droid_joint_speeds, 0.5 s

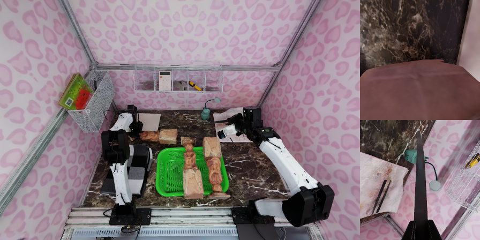R joints 11 76 71 -30 -4 -111, 396 -214 268, 78 22 -58, 45 46 77, 15. L joints 5 129 107 -59 3 -81, 472 332 44, 15 -4 -99, 99 -7 15, 54. Camera -119 52 889, 65 0 -76, -1 -100 -1

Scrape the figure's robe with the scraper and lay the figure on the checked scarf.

[0.30, 0.15, 0.12, 0.05, 0.09, -0.01, 1.00, -0.11, -0.04, 0.10, -0.12, -0.21, -0.07, 0.85]
